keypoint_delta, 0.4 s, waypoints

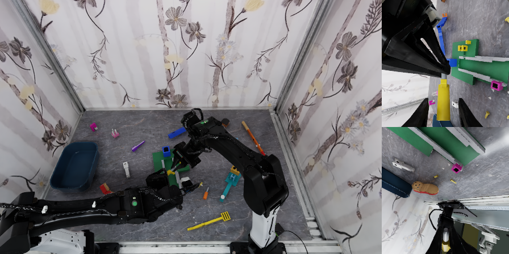R -63 717 391, -60 77 -23, 66 31 -68, 7. L -101 707 351, 11 49 86, 16 85 -50, 35. Camera 903, 0 77 64, 100 0 0

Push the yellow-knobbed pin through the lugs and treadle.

R500500500505502495495498505 L500500500495471517506531482
